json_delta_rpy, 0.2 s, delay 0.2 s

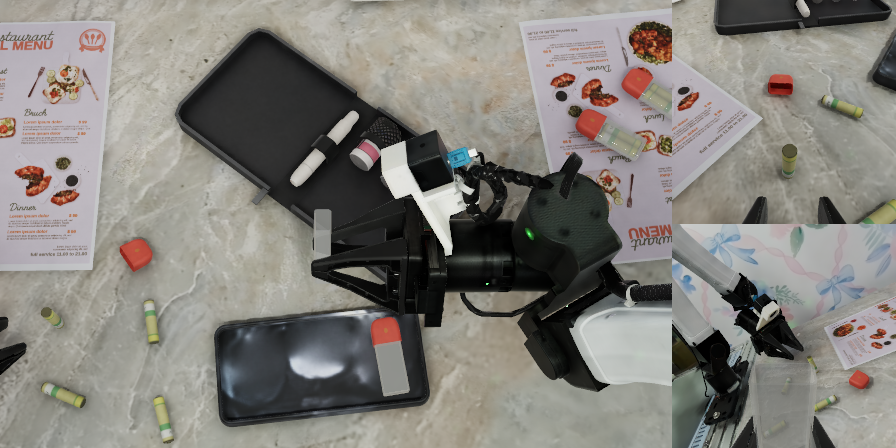R 235 -2 179, 0 100 -1, 90 -1 -44, 25. L 195 301 53, 56 -70 -45, -78 -63 1, 28. Camera 3 -4 850, 36 0 -93, 0 -100 0

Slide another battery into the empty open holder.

{"right": {"grip": 0.00}, "left": {"rotation": {"roll": -0.1, "pitch": -0.3, "yaw": 0.0}, "grip": 0.31}}
